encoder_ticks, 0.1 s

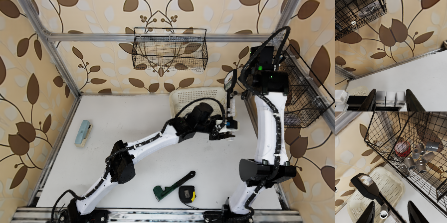R joints -4 102 134 -73 18 39, 422 -385 408, 69 -36 -63, -64 -70 -31, 45. L joints -58 143 139 -20 26 36, 300 -318 246, 7 -94 -33, -91 8 -41, 40. Camera -116 -59 889, 63 1 -78, 1 -100 -1
2005,3204,3571,1218,2257,2496,45,1385,3675,3633,1826,2338,2459,40

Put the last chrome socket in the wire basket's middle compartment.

2029,3188,3539,1142,2157,2585,46,1385,3673,3627,1832,2337,2458,0
